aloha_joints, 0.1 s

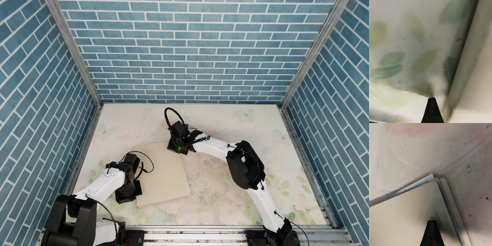R joints 45 135 105 -29 2 57, 414 99 28, 39 35 -85, -13 -89 -43, 0. L joints -11 74 34 -53 0 -30, 157 273 19, -5 2 -100, 33 -94 -3, 0. Camera -130 55 896, 63 -1 -78, 0 -100 1
[-0.191, 1.285, 0.597, -0.931, -0.007, -0.531, 0.00, 0.778, 2.355, 1.840, -0.498, 0.027, 0.992, 0.00]

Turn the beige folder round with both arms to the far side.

[-0.247, 1.299, 0.605, -0.926, -0.006, -0.561, 0.00, 0.780, 2.362, 1.837, -0.494, 0.029, 0.993, 0.00]
